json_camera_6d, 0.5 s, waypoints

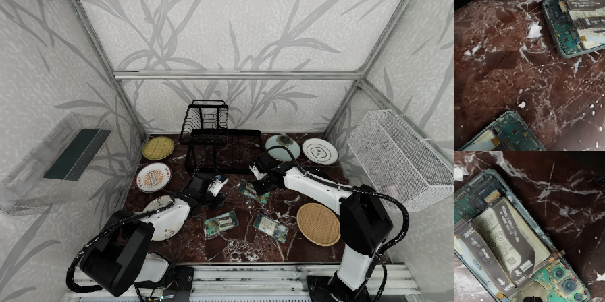R 154 169 808, -12 38 92, 89 -36 26, 0. L -31 200 792, 50 11 86, 73 49 -48, 39. Camera 795, 0 -64 -77
{"right": {"position": [0.154, 0.169, 0.808], "rotation": [-0.434, -0.850, 0.300, 0.894, -0.363, 0.265], "gripper": 0.000}, "left": {"position": [-0.031, 0.200, 0.792], "rotation": [0.468, -0.868, -0.165, 0.728, 0.485, -0.485], "gripper": 0.039}}

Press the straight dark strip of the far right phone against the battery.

{"right": {"position": [0.134, 0.184, 0.823], "rotation": [-0.757, -0.547, 0.358, 0.649, -0.561, 0.514], "gripper": 0.000}, "left": {"position": [-0.172, 0.209, 0.749], "rotation": [0.304, -0.952, 0.026, 0.922, 0.287, -0.259], "gripper": 0.095}}
